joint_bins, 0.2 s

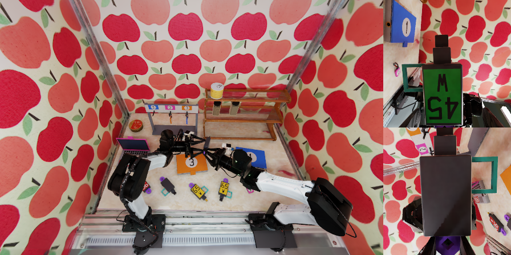R joints 45 75 32 35 -8 102, 270 5 220, 59 80 -14, -26 3 -96, 26. L joints -21 98 45 50 68 -100, 303 19 218, 1 -100 -2, 23 -1 97, 70. Camera -131 77 889, 64 0 -77, -1 -100 0

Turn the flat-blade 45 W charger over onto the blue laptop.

128 128 128 128 128 128 0 125 130 130 129 125 127 188
